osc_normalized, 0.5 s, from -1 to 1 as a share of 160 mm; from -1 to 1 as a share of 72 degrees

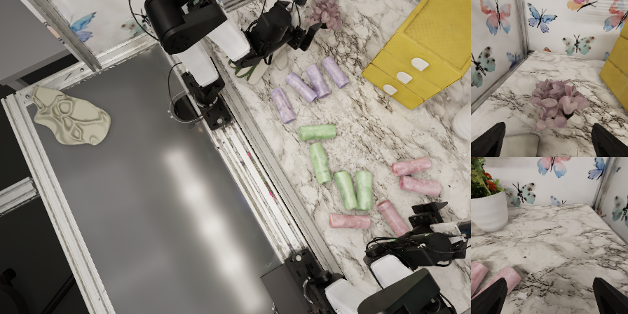R 365 -317 99, 96 -11 -27, -11 -99 1, 86. L 339 338 124, 93 25 -26, 27 -96 4, 86. Camera -107 -64 881, 11 19 -98, 87 -49 0

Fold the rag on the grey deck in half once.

[0.000, 0.000, 0.000, 0.000, 0.000, 0.000, -1.00, -0.335, -0.175, 0.113, -0.245, 0.097, -0.024, -1.00]
